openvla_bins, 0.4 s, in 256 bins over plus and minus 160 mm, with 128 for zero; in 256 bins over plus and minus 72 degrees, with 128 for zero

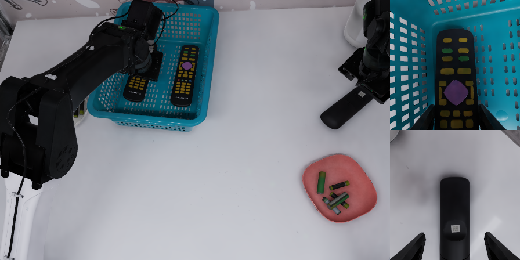R 404 -103 802, 29 28 92, 62 68 -40, 72. L -136 -159 869, -8 0 100, 97 23 8, 49. Camera 724, -3 -47 -88

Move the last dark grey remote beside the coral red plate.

127 130 132 128 128 128 212 127 128 128 128 127 128 21
